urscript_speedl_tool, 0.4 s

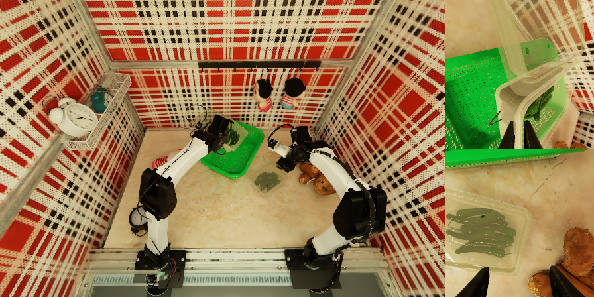R 282 711 494, -16 91 38, 63 -21 75, 65. L -20 656 588, 10 72 69, 62 -59 52, 12. Camera 871, 0 78 63, 100 1 0

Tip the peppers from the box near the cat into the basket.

speedl(in_tool([0.000, 0.000, 0.000, 0.00, 0.00, 0.00]), a=5) # right
rq_move(83) # right
speedl(in_tool([-0.010, -0.019, 0.029, 0.03, 0.08, 0.13]), a=5) # left
rq_move(230) # left
